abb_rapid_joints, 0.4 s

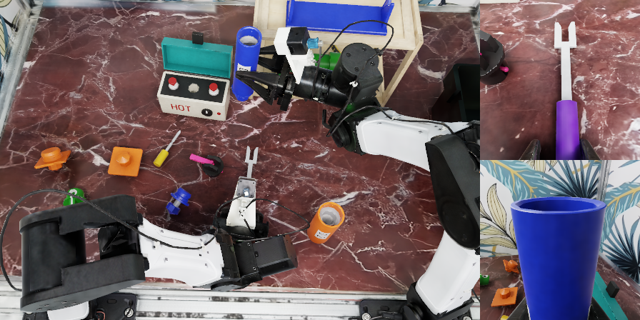R joints 24 108 58 56 -52 2, 389 14 234, 25 97 5, 97 -26 3, 39. L joints -76 106 44 -6 -50 -59, 201 14 14, 78 -6 -62, -10 -99 -4, 33. Camera -49 19 822, 41 0 -91, 2 -100 1
T_ROB_R: MoveAbsJ [24.2,107.7,57.7,56.4,-51.5,2.1], vmax, fine, tool0;
T_ROB_R: g_MoveTo 38.8;
T_ROB_L: MoveAbsJ [-75.6,106.3,44.1,-6.0,-50.0,-59.4], vmax, fine, tool0;
T_ROB_L: g_MoveTo 33.0;

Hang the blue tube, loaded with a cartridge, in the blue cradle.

T_ROB_R: MoveAbsJ [23.5,106.2,55.2,56.0,-52.0,-2.4], vmax, fine, tool0;
T_ROB_R: g_MoveTo 0.0;
T_ROB_L: MoveAbsJ [-81.1,100.7,45.8,-17.9,-51.2,-67.0], vmax, fine, tool0;
T_ROB_L: g_MoveTo 33.9;
